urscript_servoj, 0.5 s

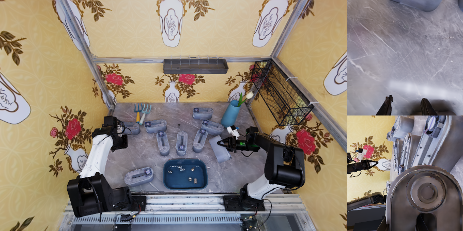R joints -14 92 48 -46 -72 -11, 279 -210 136, 24 92 -31, 12 -34 -93, 23. L joints 10 74 60 -59 0 0, 268 352 148, 30 5 -95, 17 -98 0, 35. Camera -135 48 886, 64 1 -76, 0 -100 -1
servoj([-0.2488, 1.6031, 0.8358, -0.7987, -1.2618, -0.1970]) # right
rq_move(190) # right
servoj([0.1715, 1.2982, 1.0535, -1.0261, 0.0020, 0.0007]) # left
rq_move(157) # left

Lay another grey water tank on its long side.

servoj([-0.3875, 1.8477, 0.5332, -0.2641, -1.4336, -0.0884]) # right
rq_move(255) # right
